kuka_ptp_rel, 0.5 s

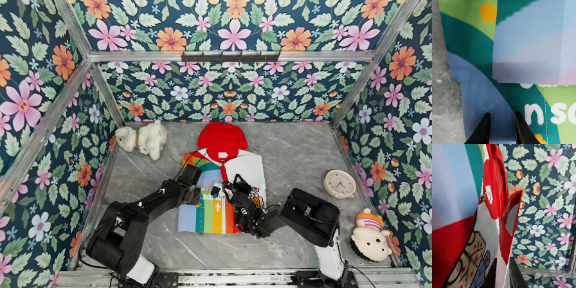R joints 55 119 44 59 50 -69, 366 -18 76, 98 5 -18, 18 -14 97, 13. L joints -26 90 48 -27 -6 -19, 303 179 33, 36 -4 -93, -11 -99 1, 27. Camera -94 77 902, 61 -1 -79, -1 -100 0

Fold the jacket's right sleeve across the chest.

R: PTP_REL {A1 -0.04, A2 -0.26, A3 0.00, A4 -1.51, A5 0.39, A6 0.61}
R: GRIP(27.0)
L: PTP_REL {A1 0.11, A2 0.34, A3 0.54, A4 -1.19, A5 -0.96, A6 -0.29}
L: GRIP(0.0)
